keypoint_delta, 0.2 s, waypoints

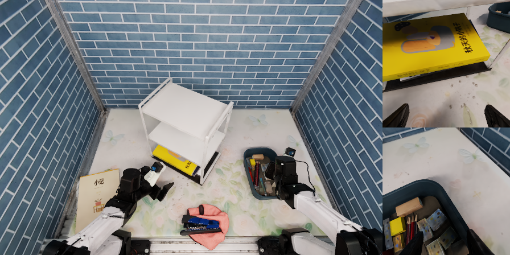R 395 796 434, 28 61 74, 92 5 -39, 54. L -107 798 383, 59 47 65, 72 5 -69, 93. Camera 893, 1 77 64, 100 -1 0

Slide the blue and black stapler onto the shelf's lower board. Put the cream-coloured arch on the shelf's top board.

R499486495514546456493546437 L531501472503517405560538449
